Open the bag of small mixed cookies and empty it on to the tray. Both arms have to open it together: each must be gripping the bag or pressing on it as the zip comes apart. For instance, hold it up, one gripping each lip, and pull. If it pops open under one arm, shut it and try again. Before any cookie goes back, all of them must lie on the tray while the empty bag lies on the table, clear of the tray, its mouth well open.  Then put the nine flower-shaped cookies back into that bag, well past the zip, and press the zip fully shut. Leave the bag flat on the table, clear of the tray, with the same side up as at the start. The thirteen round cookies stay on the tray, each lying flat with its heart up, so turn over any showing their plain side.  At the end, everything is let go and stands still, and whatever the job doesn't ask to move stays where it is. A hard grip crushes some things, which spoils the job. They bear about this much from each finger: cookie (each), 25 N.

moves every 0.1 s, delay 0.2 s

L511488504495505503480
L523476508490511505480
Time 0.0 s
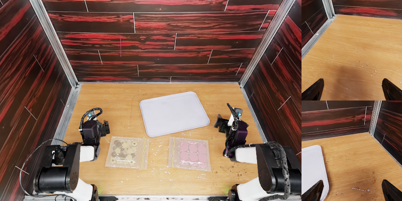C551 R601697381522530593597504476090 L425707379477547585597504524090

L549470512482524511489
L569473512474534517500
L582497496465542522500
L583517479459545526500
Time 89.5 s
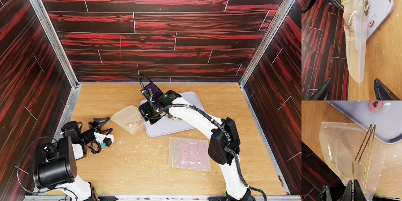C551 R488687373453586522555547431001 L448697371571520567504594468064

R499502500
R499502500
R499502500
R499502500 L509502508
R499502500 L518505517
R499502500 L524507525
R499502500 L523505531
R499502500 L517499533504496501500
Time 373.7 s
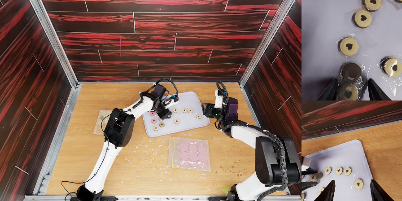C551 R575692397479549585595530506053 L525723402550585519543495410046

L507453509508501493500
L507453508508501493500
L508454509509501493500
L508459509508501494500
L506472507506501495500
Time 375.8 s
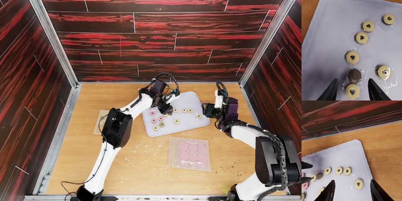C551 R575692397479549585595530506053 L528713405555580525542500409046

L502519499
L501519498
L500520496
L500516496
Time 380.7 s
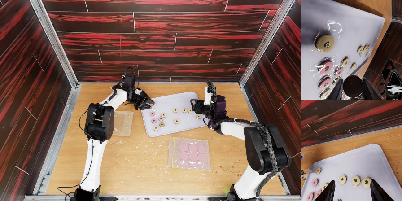C551 R556692407466539586589543516053 L502705408580559509552423538029

R392461512519488544500 L470438505467480472500
R402466496515487543500 L478444504477486477500
R413470486512486541500 L484448504486491482500
R441473485509490533500 L492454505498496487500
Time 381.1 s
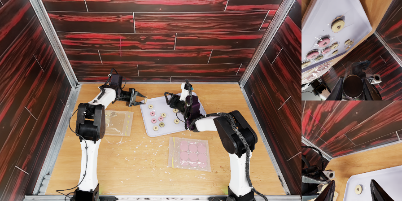C551 R519688415444509583565567536053 L491697410589543510519442579029

R463476488507493527500 L495459505504498491500
R486480495505498518500 L497462505509500493500
R497484500504500511500 L496464506511500495500
R502490503502502506500 L496464506512500495500
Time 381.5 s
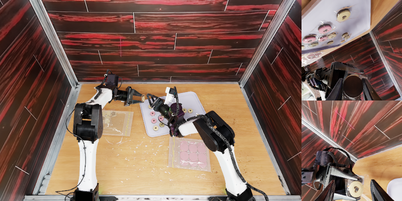C551 R497684409434486574537580548053 L490693409592537510509455589029

R501495503501502504500 L495465506512500496500
R501498504501502503500 L496468506512500496500
R501499504 L496477506509500498500
R500501503 L498491505505500499500
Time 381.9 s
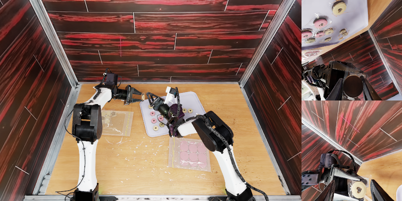C551 R497681409435480574532581550053 L489688410593534511508452587029

R500503502 L500501503
R500503501 L500504502
L500504502
L500504502
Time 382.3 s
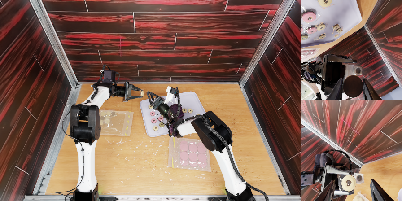C551 R497680410437479574531581550053 L488683410594532513506446584029

L500504502
L500504501
L500506501
L500507500
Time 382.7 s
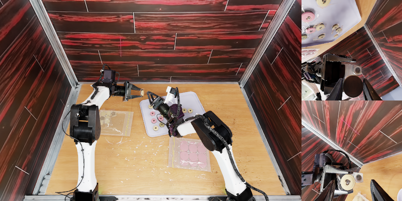C551 R497680410437478575531581550053 L488683411594532513506446584029

L500507500
L500506500
L500505500
L500503500
hold
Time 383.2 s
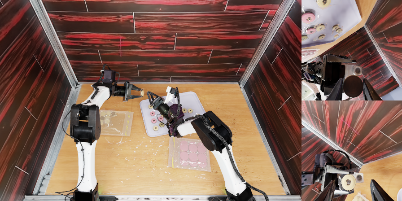C551 R497680410437478575531581550053 L488683411594532513506446584029

hold
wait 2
R490500500
R481500500
R475502501
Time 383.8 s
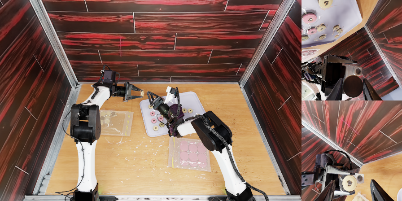C551 R497680410437478575531581550053 L488684411594532513507447584029

R474507502
R481510503498501497500
R488512505497502497500
R494510505497502497500
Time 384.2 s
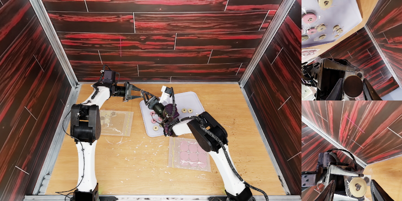C551 R490679410436475573528580552053 L488684411594532513507447584029

R496508504498502497500
R497506502499501497495
R498506501499501497495
R498506500499501497494
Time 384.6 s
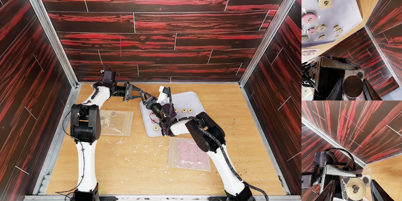C551 R488680411437477574529581551053 L488684411594532513507447584029

R498506500499501497494
R498506500499501497494
R498505500499501498494
R499504500499500498494
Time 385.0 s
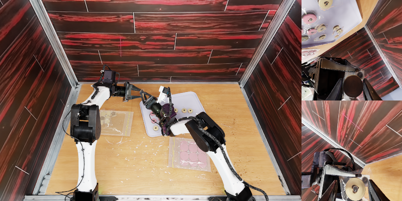C551 R488681411437477574530581551046 L488684411594532513507447584029

R500502500499500499494
R500501500500500500494
R501500500500500500494
R501499500500500500494
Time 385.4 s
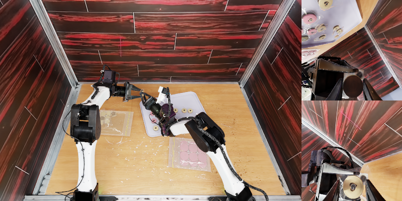C551 R487682411437479575532581550037 L488684411594532513507447584029

R501499500500500500494
R500499500500500500494
R500499500500500500494
R501499500500500500495
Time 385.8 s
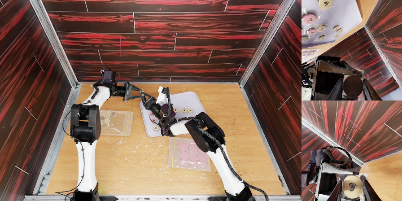C551 R487682411437479575532581549030 L488684411594532513507447584029

R500499500500500500495
R500499500500500500507
hold
hold
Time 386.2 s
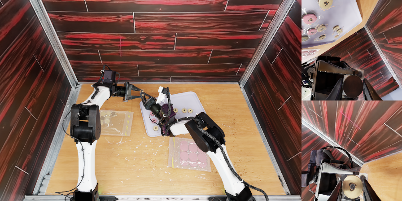C551 R487682411437479575532581549029 L488684411594532513507447584029

hold
L500500500500500500518
L500500500500500500518
L500500500500500500511
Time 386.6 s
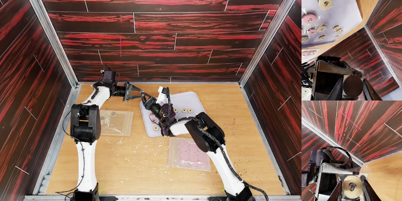C551 R487682411437480575532581549029 L488684411594532513507447584032

hold
R500498500
R501498500
R501498500 L494502501
R500498500 L489503502
R508496498 L476506505
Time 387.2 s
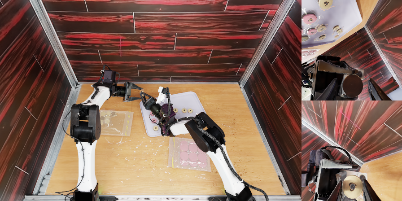C551 R487682411437480575532581549029 L488684411594532513507447584046

R515495496 L464510507
R522501502500503494500 L469511503505500503507
R526499508500506488500 L480510496511501506507
R545505518499510473500 L489511490524502516500
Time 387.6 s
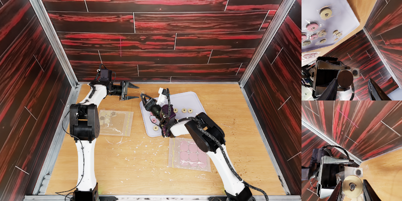C551 R488686410436483575534581547029 L481685415593534516506444583048

R561518523496513459500 L491510489536502525500
R576534516492512448500 L485499492548502532500
R582547507488509442500 L481488498556502536500
R586558488482504440500 L475485502558502540500
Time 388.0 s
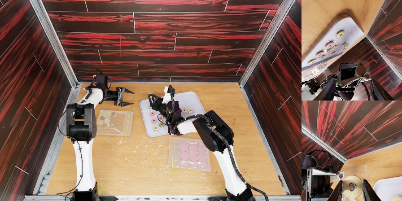C551 R501690415442502582558571540029 L475695411587544521515435574053

R588562474478500440500 L472488502557502542500
R584557461477495445500 L468490500554501545500
R579550455477492451500 L465489498552500546500
R560541458481492463500 L462484494549499548500
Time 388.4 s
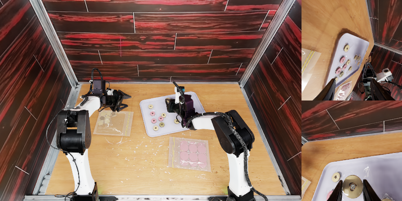C551 R527704414460543581590534527029 L468696406570558543544419538053

R543534465484493473500 L459479493548499549500
R525530476490495484500 L460475491543498546500
R514526486494497491500 L461473491539497543500
R509520493498499495500 L469474495531496534500
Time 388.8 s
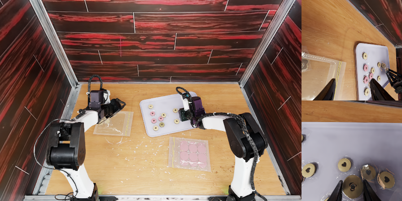C551 R544715404474567570595507529029 L460699400548562562574433510053

R507518497 L477475498525496526500
R507516498 L486476503518497517500
R506513499 L492479503513498510500
R505509500499501500514 L496481503510499506500
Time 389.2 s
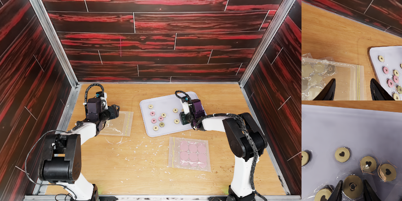C551 R546720401476571566594501533029 L450697396526556579593463496053

R505506500500501500513 L498483502509499504500
R505506500500502500508 L499484501508500502500
R505507500 L500485500507500502500
R505507500 L500487500506500501500
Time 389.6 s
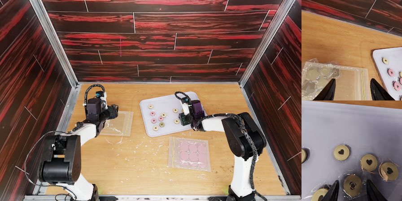C551 R546721400476572566594500533041 L448696397522553582595469495053

R504506499 L500491501504500501500
R503493499 L500496500
R501480500 L500501500
R500470500 L501502499
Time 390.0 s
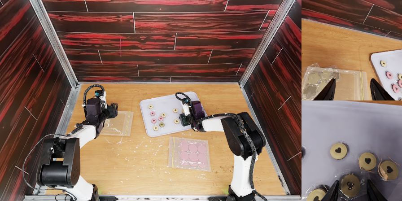C551 R547723400477572566595500533041 L448692397521549585595470493053

R500460501
R508445504503503505512
R517435506506507509512
R538431503510513517507
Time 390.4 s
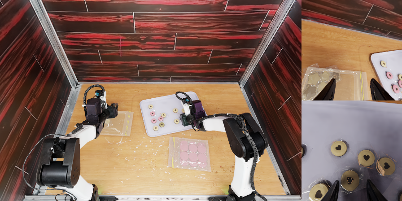C551 R548720399478574564595500532044 L448692397521548585595471493053

R552431499512517524500
R554447491513517526500
R546459489514515526500
R525467492513509521500
